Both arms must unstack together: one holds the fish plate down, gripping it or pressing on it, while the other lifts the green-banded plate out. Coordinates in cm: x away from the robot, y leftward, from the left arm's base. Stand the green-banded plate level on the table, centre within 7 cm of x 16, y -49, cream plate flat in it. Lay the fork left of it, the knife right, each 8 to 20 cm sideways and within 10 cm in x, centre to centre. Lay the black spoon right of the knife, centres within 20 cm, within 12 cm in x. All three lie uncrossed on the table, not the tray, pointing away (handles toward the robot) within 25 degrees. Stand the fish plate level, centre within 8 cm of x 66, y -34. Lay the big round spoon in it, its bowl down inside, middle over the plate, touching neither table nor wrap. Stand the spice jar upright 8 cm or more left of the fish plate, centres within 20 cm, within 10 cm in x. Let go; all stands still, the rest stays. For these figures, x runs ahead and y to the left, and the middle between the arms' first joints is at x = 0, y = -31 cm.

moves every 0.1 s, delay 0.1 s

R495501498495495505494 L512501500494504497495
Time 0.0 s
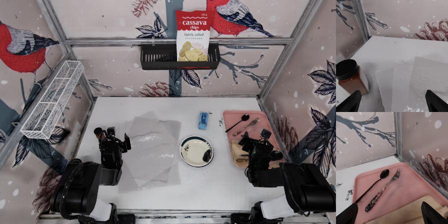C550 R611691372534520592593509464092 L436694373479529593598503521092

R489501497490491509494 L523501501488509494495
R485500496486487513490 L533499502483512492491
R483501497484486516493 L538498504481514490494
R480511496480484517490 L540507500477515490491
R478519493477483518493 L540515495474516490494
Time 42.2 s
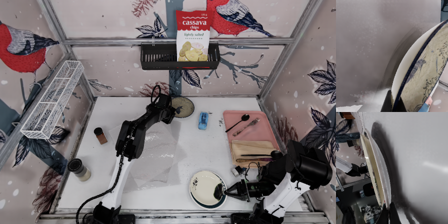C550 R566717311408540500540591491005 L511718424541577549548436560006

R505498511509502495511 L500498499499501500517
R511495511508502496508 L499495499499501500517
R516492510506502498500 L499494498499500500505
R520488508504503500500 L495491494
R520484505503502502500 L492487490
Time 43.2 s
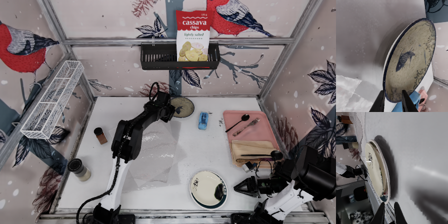C550 R579711315415552508552585496015 L509707421542575551547434558026

R514480520494522490500 L485473484496501502500
R514485522493525490500 L477476480496501505505
R516489525494526488500 L471482476496501508505
R517491527495526487500 L462495472497501513506
R516492527495526487500 L457506470497500516500
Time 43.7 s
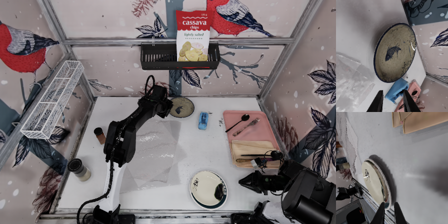C550 R584707321431569524565573477015 L503692416540574554549433556032

R517493526496526487500 L453515470497500519506
R518494526497527486500 L452517472498499520505
R519494527497527486500 L451515474500499520507
R519494528498527485500 L451512475501499520505
R521493529498527485500 L452509478502500520506
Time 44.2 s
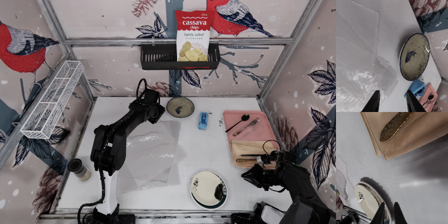C550 R589708327455583532569556454015 L488693405524581554561444556042

R522491529500527484500 L452507480503500520500
R524489531501527483500 L452507480503500520506
R525486533503527482500 L452508478503500520505
R526482536504527481500 L453508478503500520507
R527481537505527481500 L453508478503499520505
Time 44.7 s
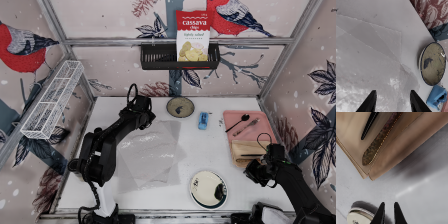C550 R595710332483593531565535432015 L472693396508581558571454553051

R527482536505527481500 L453508479503499520506
R527482535505527481500 L452507479502499520500
R526481535505527481504 L452507479502499520506
R525480535506527481500 L452507479502500520505
R524480534506526481500 L453507478502500520507
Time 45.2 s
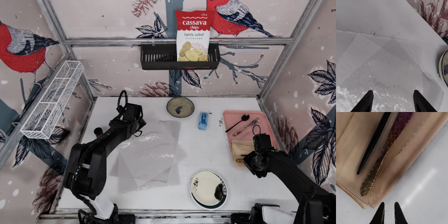C550 R602709340515596525551515415018 L456692388491577563579467552060

R524481532506526481500 L454507478502500520505
R524481529505526481500 L454506478502500520506
R523482527505525481500 L455506478502500521500
R523482524504525481500 L454506478502499521506
R522482523503525481500 L455505478502499520505
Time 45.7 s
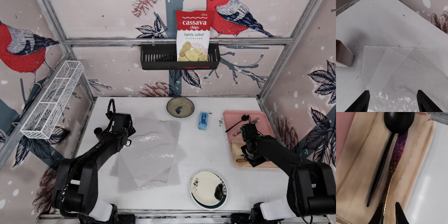C550 R609708350543589516529503404018 L440693379475570567584481551070

R522483521502525480500 L455505479502499520507
R521485519501524480500 L455505480502500520500
R516486511502518485500 L469505487500500515500
R513495506502514488500 L473511491499501512500
R511501503502510491500 L476515495499501509500
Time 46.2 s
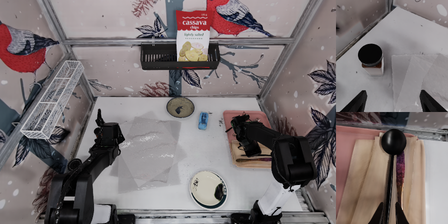C550 R614708357562579501506497400018 L426692372463561570586494551076

R509506505502509492500 L475521492499501508500
R506502506503506495500 L483518494498501505500
R504494508505504496500 L490518498498502503500
R503489509506502498500 L493519501498502502500
R502488509505502498500 L491524499496502501500
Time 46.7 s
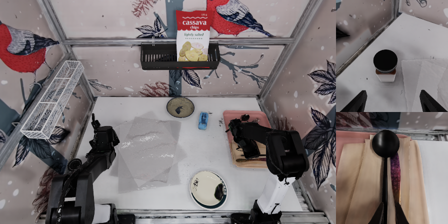C550 R616712356566575495499494400018 L419694371458556571585498552076

R502489509505501499500 L492527497495502500500
R502489509505501499500 L494525497495502500500
R502491506503501499500 L495524497495502500500
R501493503 L495524496495501500500
R501494501 L495524496495501500500
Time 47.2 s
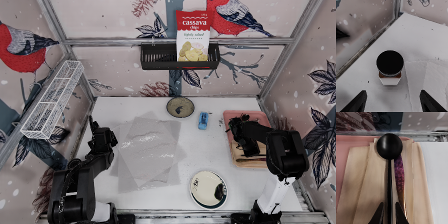C550 R616710358567574498499499400018 L416697372458556571586499552076

R501496499 L497523495495501499500
R501497498 L498521495495501499500
R501497499 L499519495495501499500
R500498500 L500519495495501500500
L500519494494501500500
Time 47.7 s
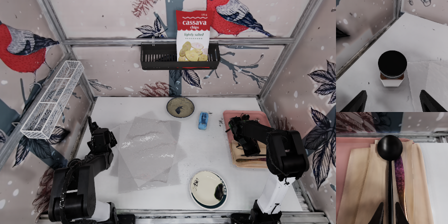C550 R616710358567574497498498400018 L416698372458556572586498552076

L500520494494501499500
L499517494495501499500
L499510496497501500500
L500504499
hold
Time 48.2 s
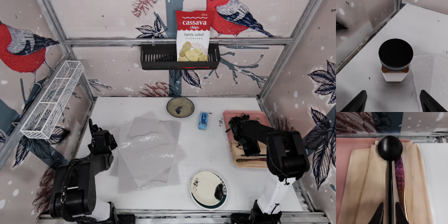C550 R616709358567574498498498400019 L415703370459560569586501551076

hold
hold
hold
L499500503
L498501505
L498502507
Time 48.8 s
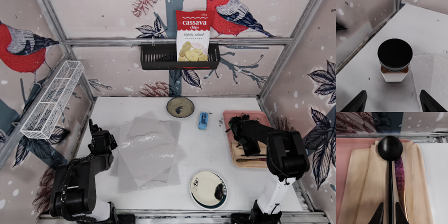C550 R616709358567574498498498400019 L416704371459560569586501550076

L496499509
L495496512
L494493513
L494493514503499500500
L494494514
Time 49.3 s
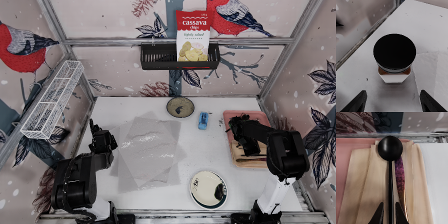C550 R616709358567574498498498400019 L415706372459561568586502550076

L495494513
L494495513
L494495513
L494495513
L494495513
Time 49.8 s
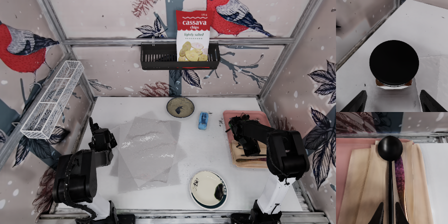C550 R616709358567574498498498400019 L413708375459561568586501551076

L494494513
L494494513
R499503500 L494495513
R498505500 L494495513
R498507499 L494496512
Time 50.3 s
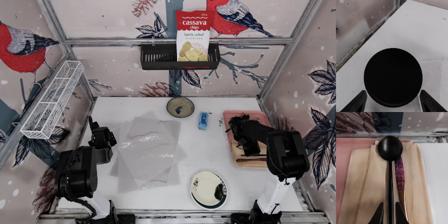C550 R616709358567574498498499400019 L412709378459561568586501551076

R497509499500499500500 L493495512
R496512499 L493496513
R496513498 L494495513
R496515497 L494496513
R497517496 L494496513
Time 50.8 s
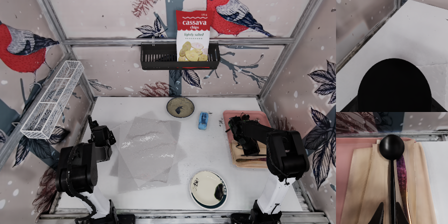C550 R616710359567574500498501400019 L410710380459561568586501551076

R497518495497498500500 L493496512
R497520494497498500500 L495495510
R497522494496498500500 L496494508
R498521495496498500500 L497493507
R498521496496498500500 L497493506
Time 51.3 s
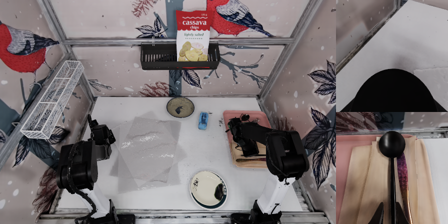C550 R616712359567574501498502400019 L409710382459561568586501551076

R498522495496498500500 L497494506
R498521495496498500500 L497494505
R498521494495499500500 L497495505
R498521494495499500500 L499497503
R498520494495498500500 L500500501
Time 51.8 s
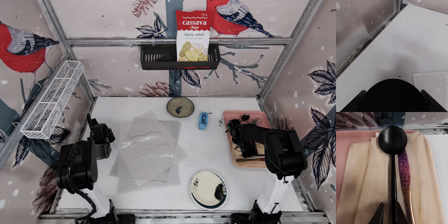C550 R616715359567574501498503400019 L409708384459559569586500551076

R498523494495499500500
R498526494496499500500
R500500500500500500500 L500500500
R500500500500500500500
hold
